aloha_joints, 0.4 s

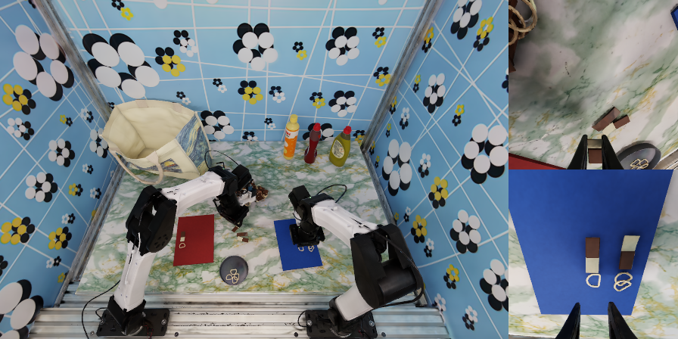R joints 21 89 52 -53 0 13, 233 -219 54, -1 0 -100, 13 -99 0, 25. L joints -39 127 101 -63 13 0, 312 10 48, -14 -18 -97, -60 -77 23, 13. Camera -120 -60 886, 63 1 -77, 1 -100 -1
[-0.680, 2.218, 1.763, -1.103, 0.226, -0.006, 0.14, 0.362, 1.552, 0.915, -0.932, -0.003, 0.220, 0.27]

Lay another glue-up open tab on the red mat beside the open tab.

[-0.677, 2.216, 1.753, -1.099, 0.222, -0.012, 0.10, 0.362, 1.552, 0.915, -0.932, -0.003, 0.220, 0.29]
